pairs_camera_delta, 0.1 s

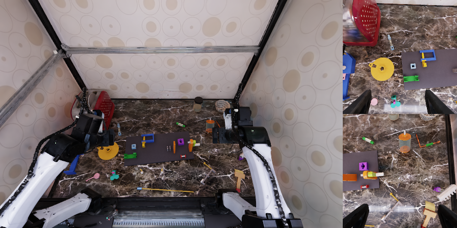R 249 101 718, -1 15 99, 100 0 1, 95. L -301 98 698, -1 -1 100, 100 -2 1, 75. Camera 885, 0 -64 -77

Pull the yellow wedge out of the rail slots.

L: position x=+27 y=+11 z=+35 rotation rx=-8.5 ry=+0.6 rz=-2.3 grip=-8
